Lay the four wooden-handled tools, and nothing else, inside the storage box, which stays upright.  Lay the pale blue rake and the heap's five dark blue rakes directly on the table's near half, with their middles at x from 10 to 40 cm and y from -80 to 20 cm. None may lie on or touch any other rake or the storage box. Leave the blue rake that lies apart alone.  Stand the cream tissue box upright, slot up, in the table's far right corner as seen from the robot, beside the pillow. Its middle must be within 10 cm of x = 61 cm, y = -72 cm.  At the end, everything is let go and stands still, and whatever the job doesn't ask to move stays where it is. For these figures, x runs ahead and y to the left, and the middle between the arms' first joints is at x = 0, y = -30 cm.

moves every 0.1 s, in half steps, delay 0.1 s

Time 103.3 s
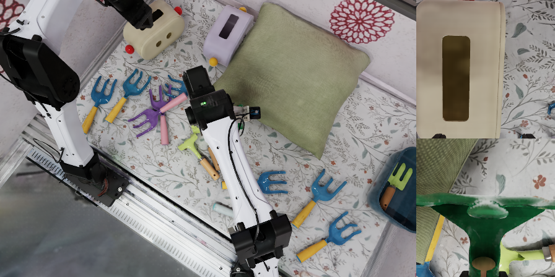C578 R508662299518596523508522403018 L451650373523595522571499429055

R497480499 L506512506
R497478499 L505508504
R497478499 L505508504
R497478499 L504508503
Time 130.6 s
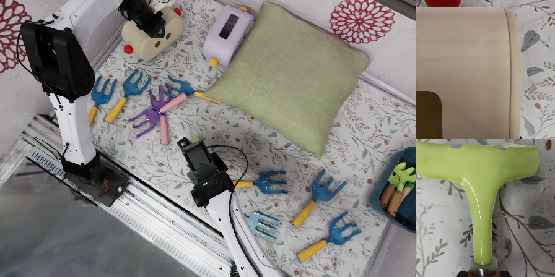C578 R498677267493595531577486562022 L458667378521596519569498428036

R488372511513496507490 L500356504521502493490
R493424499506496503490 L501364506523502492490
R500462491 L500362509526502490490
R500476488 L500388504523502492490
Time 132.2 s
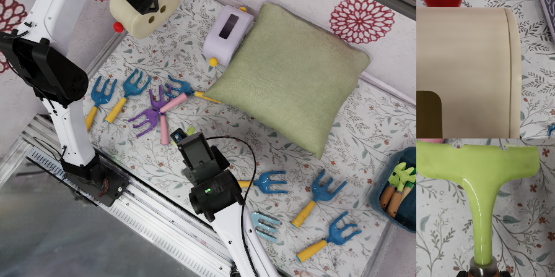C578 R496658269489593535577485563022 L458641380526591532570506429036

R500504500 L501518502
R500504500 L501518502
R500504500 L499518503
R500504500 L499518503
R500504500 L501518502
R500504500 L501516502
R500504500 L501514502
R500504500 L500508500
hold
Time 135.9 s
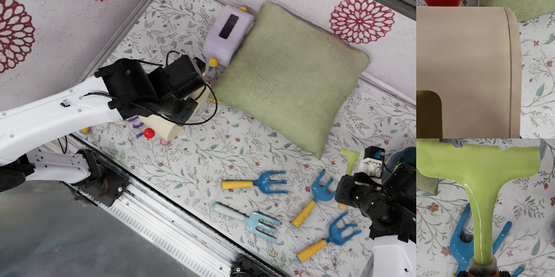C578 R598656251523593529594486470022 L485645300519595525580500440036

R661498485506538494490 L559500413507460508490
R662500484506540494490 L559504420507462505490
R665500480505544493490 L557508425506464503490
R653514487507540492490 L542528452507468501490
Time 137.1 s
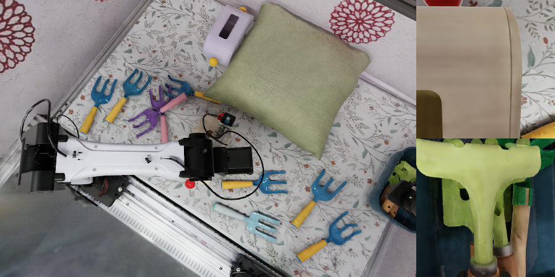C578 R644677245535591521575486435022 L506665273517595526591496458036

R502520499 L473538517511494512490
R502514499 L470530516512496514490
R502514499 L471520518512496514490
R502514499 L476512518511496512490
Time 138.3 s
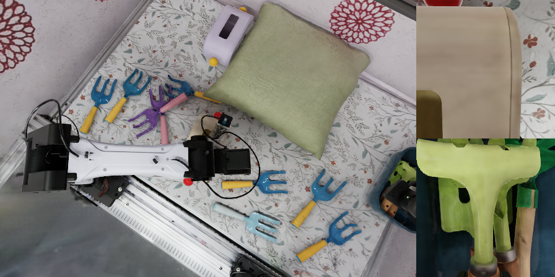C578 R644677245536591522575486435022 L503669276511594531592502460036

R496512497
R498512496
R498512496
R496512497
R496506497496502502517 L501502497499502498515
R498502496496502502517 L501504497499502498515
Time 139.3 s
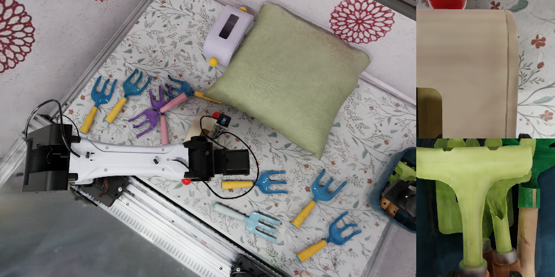C578 R645679245536591522574486434037 L502670276510594532592504460050

R457418471491500509500 L471428472498500508500
R451372470494500506500 L474392464
R435336485501496497500 L466374480496498493500
R419322501508494489500 L454372500493498488500
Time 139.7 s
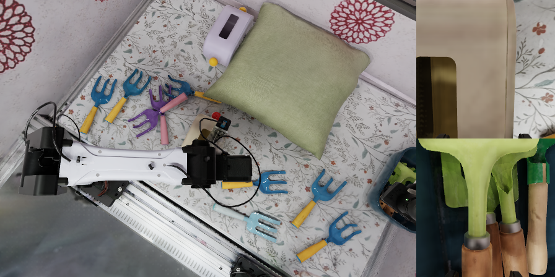C578 R639671242531593518574488434037 L500659272508594532591507458050

R373360510507492492500 L419410535492496490500
R338408511504490498500 L402446558491496496500
R314452502498490505506 L385478572489498501500
R314466497497492506505 L384496571487504505500
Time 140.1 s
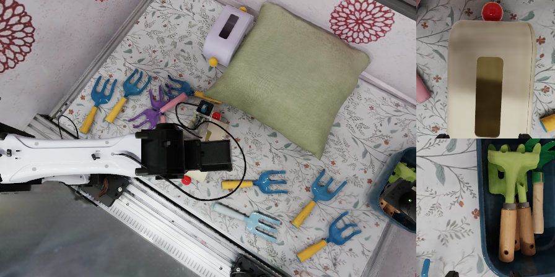C578 R622654247536590526577487438038 L489648279511594532593502463050

R324462496497494504505 L391498567488508502500
R331454495500496500500 L396494564487510501500
R335456495502498499500 L400492564487512498500
R336462492500500500500 L405492564489514497500
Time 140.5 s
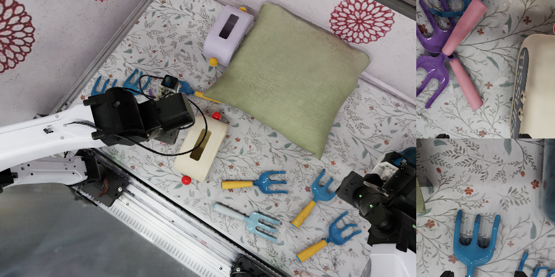C578 R589650251531590530583489446044 L467647294507596528594503467050

R339468490500502500500 L404496562489514497500
R343470488500502500500 L407496563491516496500
R345474487502504499506 L409496563491518496500
R350472489504504498506 L413494561494520497500
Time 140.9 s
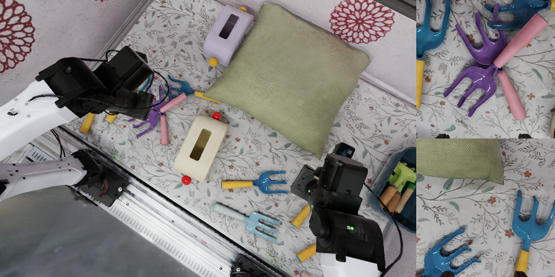C578 R564647255528590534587491452045 L451647306505597525595503470050

R354472491504506500505 L433494548496520497500
R357468496506506499500 L452494538498520496500
R357468505508506498500 L483492519499520494500
R358470507508506498500 L503492510498516492500
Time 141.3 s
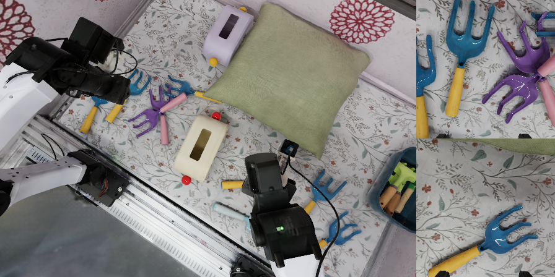C578 R531646258524589539591494458051 L436647315502597523595505468050

R359472509509504500505 L514490504500512491500
R359472513510504501505 L515490503500508491500
R384484522511504503500 L515488506501506490500
R409498529511506503500 L515488506501504490500
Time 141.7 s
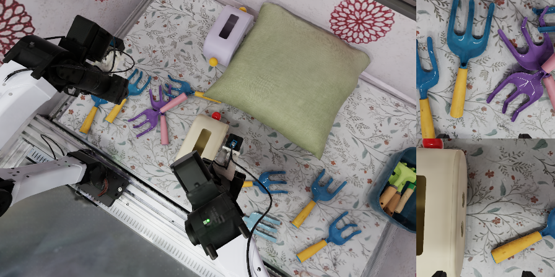C578 R506647261519589542593498462055 L436648315503598522593505464050

R468516524506506499500 L512488505501502490500
R507524526503508494500 L509492504502502495500
R522506515505506493500 L506496503
R525496504502504492500 L504498503
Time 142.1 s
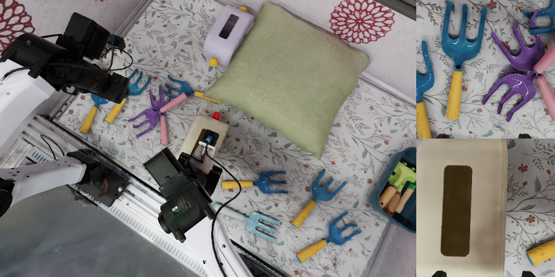C578 R497652265517588543592501461055 L437646315507597522593502463050

R521488497502502492500
R519486497501500490500
R520486496500500491500
R521486493500500491500
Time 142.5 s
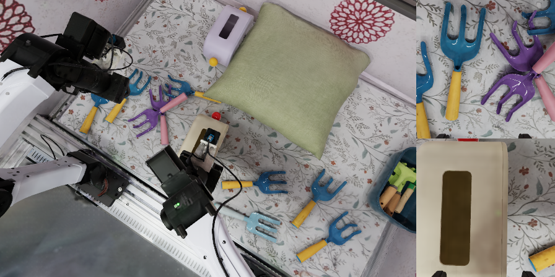C578 R497653266518588544592502460055 L438646315507597522593502463050

R521488493500500491500
R517488493499500494500
R511488494
R504488495
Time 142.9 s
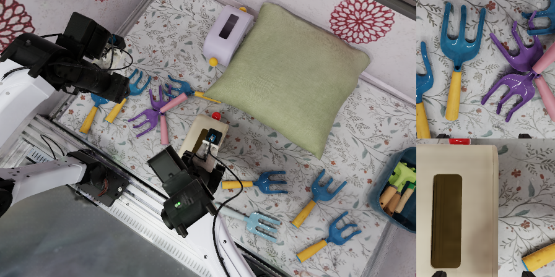C578 R499653266521588543591498459055 L438646315507597522593502463050

R501488497
R498488501
R496488502
R496492502
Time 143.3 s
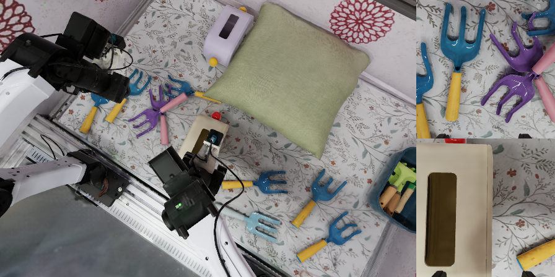C578 R500652265522588543592497460055 L438646315507597522593502463050

R497496504
R497498504
R497498504
R496498502
R496498502
R496498502
R496500502
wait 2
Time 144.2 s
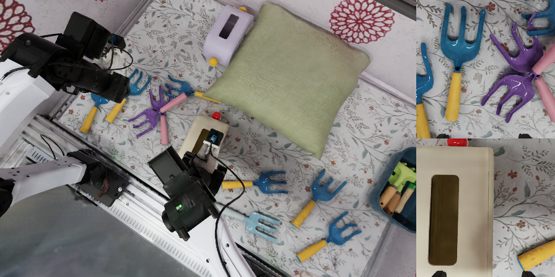C578 R500651265521587544592498460055 L438646315507597522593502463050

hold
R493516517504500503500
R489530534507500505500
R492556548506502503500
R498588554
R507604542494500497500
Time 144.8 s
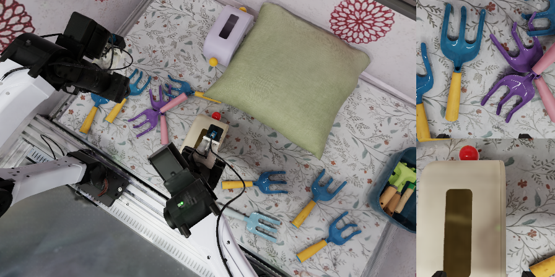C578 R498652271518585549591504459055 L438646315507597522593502463050

R512602530493498495500
R512582521494498497500
R510570518495498498500
R508566511492498498500
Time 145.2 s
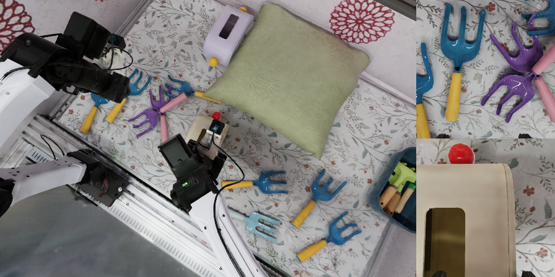C578 R501663277521585548591502458055 L438646315507597522593502463050

R511566503489496497500
R509558495488496495460
R505550493489496497460
R501544490490498499463
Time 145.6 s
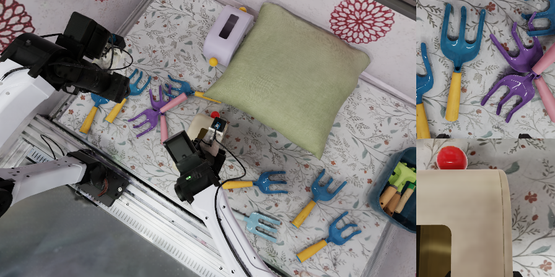C578 R502667278521585547591500458037 L438646315507597522593502463050

R501544490490498499463
R501544490490498499463
R500544488490498499490
R505530484486498496490
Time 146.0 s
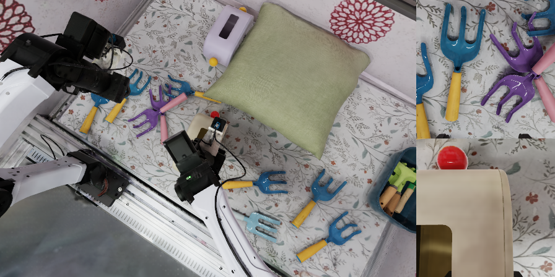C578 R502667278521585548591500459037 L438646315507597522593502463050

R508516477484500495490
R510498476484500495490
R509480475483500493490
R509454475484500495490
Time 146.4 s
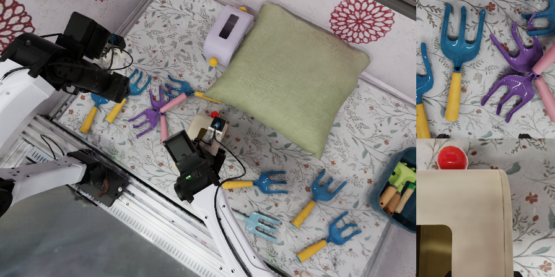C578 R502666278522586546591499459037 L438646315507597522593502463050

R510432476485500494490
R505408488494500497490
R502388499500500500490
R498394508506500503490
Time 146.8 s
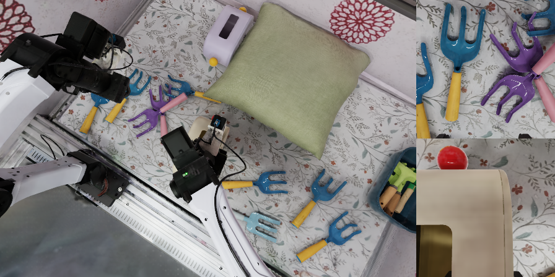C578 R503659275524589540591494460037 L438646315507597522593502463050

R497406511510500506490
R500436504507500505490
R502456499505500502490
R502462499505500502490
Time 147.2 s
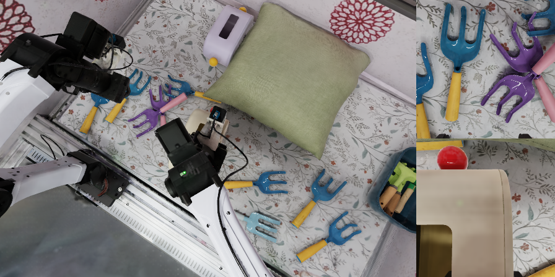C578 R502650277523588541591495460037 L438646315507597522593502463050

R499462503506500503490
R498462505509500504490
R497462506509500504490
R498466505509502504490
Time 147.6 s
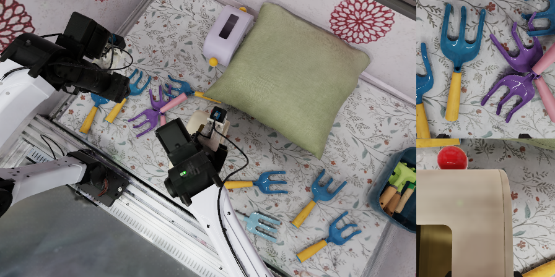C578 R502649277523589540591495460037 L438646315507597522593502463050

R499470503508502502490
R501478502506502503490
R502484499
R502490499
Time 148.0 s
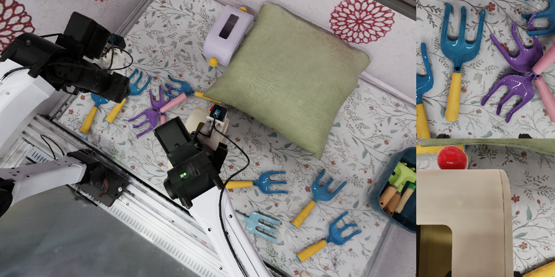C578 R502647277522588543592497460037 L438646315507597522593502463050

R502496499
hold
hold
hold
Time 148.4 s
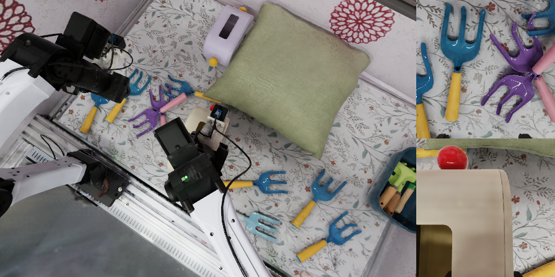C578 R502645277521587544591498460037 L438646315507597522593502463050

hold
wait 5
R514502497
R529500491503500501490
R556498476501502502490
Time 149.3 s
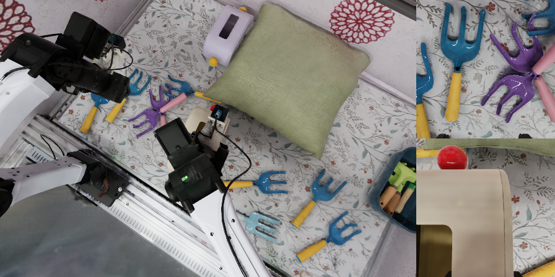C578 R502646277521588543591498459037 L438646315507597522593502463050

R576490468
R595486457502500504490
R605490450502498504490
R611496444499498503490
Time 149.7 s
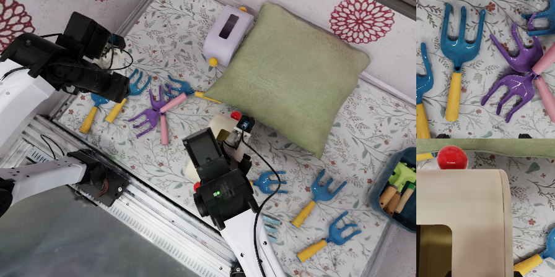C578 R518644270524587543588499453037 L438646315507597522593502463050

R611498444497496504490
R605500447496492505490
R604502448496490505490
R602502449497488506490
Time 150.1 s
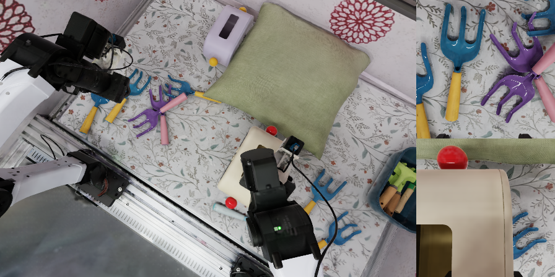C578 R540642259527587542585499447037 L438646315507597522593502463050

R600504450498486505490
R599502452498486505490
R598502458500482504490
R599500464500482504490
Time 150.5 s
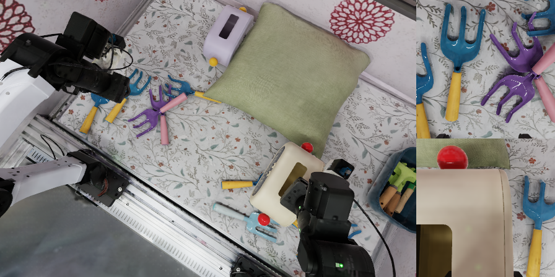C578 R562641248528587540582500442037 L438646315507597522593502463050

R603502467502480504490
R611502482504480503490
R618500495506480499490
R626504522507480496490
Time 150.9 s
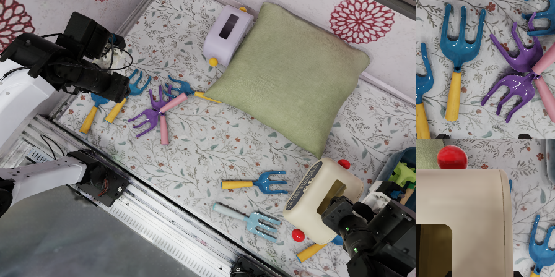C578 R586642236531588536577499437037 L438646315507597522593502463050

R635498547508480493490
R635494581514480492490
R631496602516480491490
R614502620517482493490
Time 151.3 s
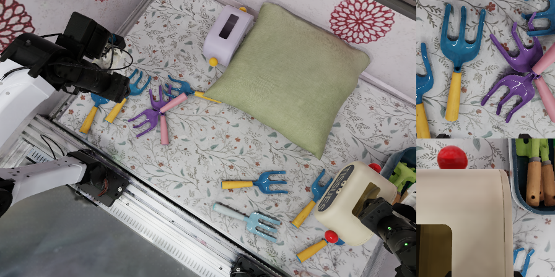C578 R608644240533588534577496436037 L438646315507597522593502463050

R602510631515484494490
R589514638514486497490
R580518646512488498490
R573520649512488498490
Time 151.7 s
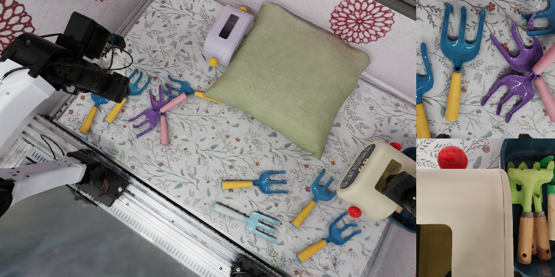C578 R623647254534587536578496438037 L438646315507597522593502463050

R571524646512492500490
R567530639510494501490
R564534629507496505490
R546552605501496511490
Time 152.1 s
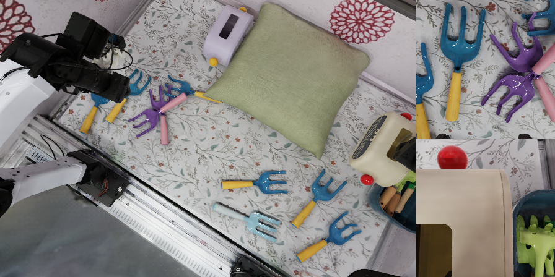C578 R636650275535584541580495440037 L438646315507597522593502463050

R530566584496496514490
R508576553493496517490
R496580534492494518490
R489570522494494515490
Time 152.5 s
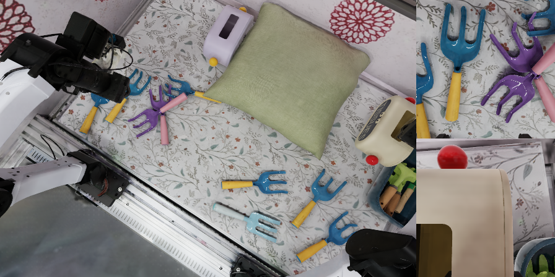C578 R644658287534586539579496439037 L438646315507597522593502463050

R489558522500494512490
R487550518500494509490
R485554518500494509490
R486554517500494509490
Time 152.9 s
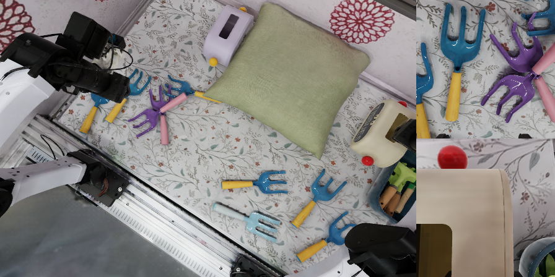C578 R644662287532587537579496439037 L438646315507597522593502463050

R486544519502494508490
R490530524506494506490
R490528524506494506490
R489528522504494507490
